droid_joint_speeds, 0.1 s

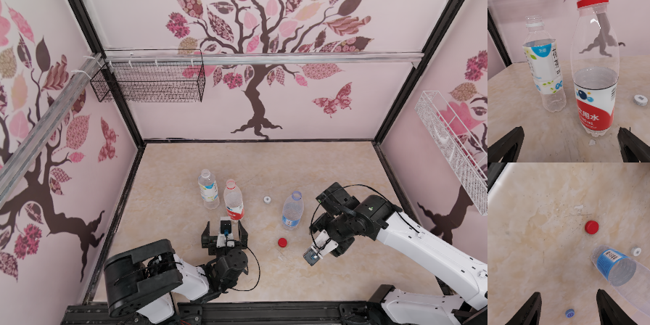R joints 39 68 59 -66 -4 -93, 177 -148 156, 17 22 -96, 72 64 27, 57. L joints -65 88 12 53 -68 -15, 250 142 110, 99 9 -13, 8 -99 -10, 93. Camera -137 74 874, 65 0 -76, -1 -100 -1

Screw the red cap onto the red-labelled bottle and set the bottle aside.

[0.16, 0.70, 0.16, 0.21, 0.07, -0.18, 0.40, -0.05, 0.28, 0.09, 0.51, -0.10, 0.24, 0.00]
